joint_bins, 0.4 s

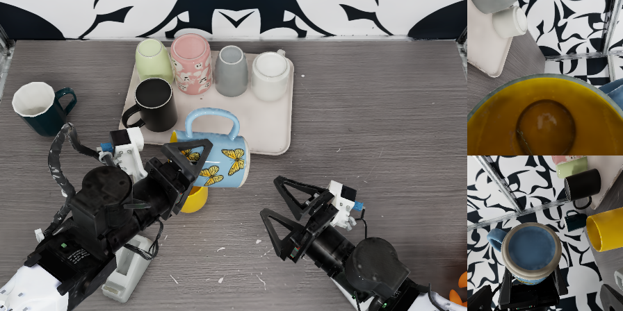R joints 46 71 13 55 3 104, 251 -52 200, 72 69 -4, -19 15 -97, 93. L joints -34 65 36 14 7 -78, 304 70 236, 71 -65 -27, 9 -30 95, 86. Camera 1 19 860, 45 -1 -89, -1 -100 0

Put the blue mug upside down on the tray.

139 143 131 146 138 129 255 128 127 127 129 128 127 186
